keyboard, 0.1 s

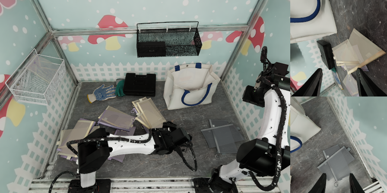R 487 582 460, 22 88 43, 89 0 -45, 37. L 115 739 401, 18 57 80, -16 82 -55, 54. Camera 886, -1 77 64, 100 1 0

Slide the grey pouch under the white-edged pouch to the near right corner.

R> x1 L> x1
